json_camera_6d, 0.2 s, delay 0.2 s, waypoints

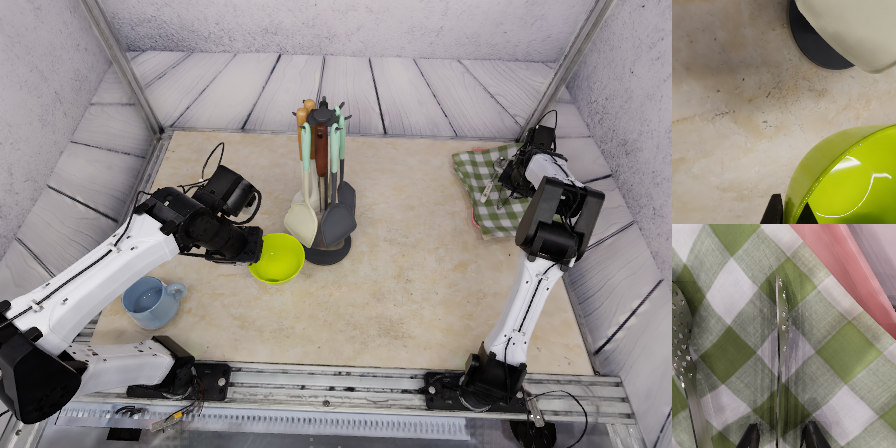R 511 -108 1033, 31 12 94, 80 51 -33, 22. L -167 63 745, 25 33 91, 96 1 -27, 5. Camera 825, 2 -56 -83
{"right": {"position": [0.511, -0.108, 1.033], "rotation": [0.517, -0.854, -0.061, 0.798, 0.507, -0.325], "gripper": 0.022}, "left": {"position": [-0.167, 0.063, 0.745], "rotation": [0.095, -0.945, 0.314, 0.964, 0.008, -0.266], "gripper": 0.005}}

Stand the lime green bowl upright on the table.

{"right": {"position": [0.368, -0.066, 0.902], "rotation": [0.351, -0.932, 0.090, 0.923, 0.328, -0.201], "gripper": 0.022}, "left": {"position": [-0.061, 0.108, 0.728], "rotation": [0.343, -0.905, 0.251, 0.883, 0.220, -0.416], "gripper": 0.000}}
